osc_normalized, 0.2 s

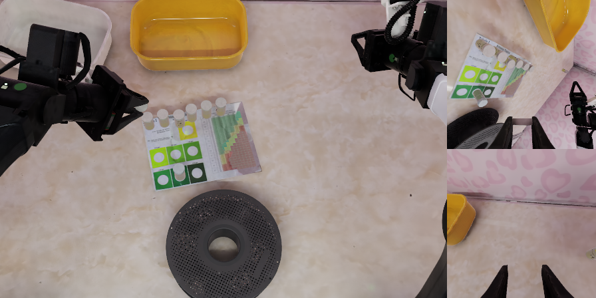R 559 -298 131, 74 34 -59, 27 -94 -21, 38. L 392 120 169, 33 -60 -73, 61 -45 65, 22. Camera 20 -6 877, 38 -2 -92, -1 -100 2

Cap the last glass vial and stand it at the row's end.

[0.054, -0.165, -0.061, -0.052, -0.079, -0.029, 0.18, -0.019, 0.003, 0.002, -0.022, 0.214, 0.083, 1.00]
